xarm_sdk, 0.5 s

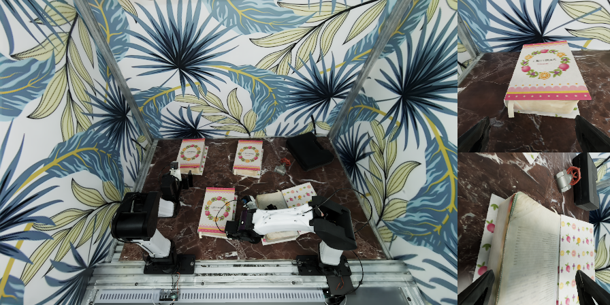R 175 -94 95, 65 -40 -65, 24 -70 68, 90. L 389 313 92, 95 3 -32, 2 -100 -3, 93. Camera -140 45 879, 64 3 -77, 1 -100 -3
right.set_servo_cartesian([174.7, -93.6, 95.0, 133.7, -20.9, 39.2])
right.set_gripper_position(827)
left.set_servo_cartesian([389.0, 313.4, 91.7, -174.0, -71.1, -4.3])
left.set_gripper_position(850)

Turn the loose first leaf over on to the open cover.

right.set_servo_cartesian([169.6, -87.0, 85.4, 126.6, -23.6, 41.3])
right.set_gripper_position(828)
left.set_servo_cartesian([389.0, 313.4, 91.7, -173.9, -71.2, -4.4])
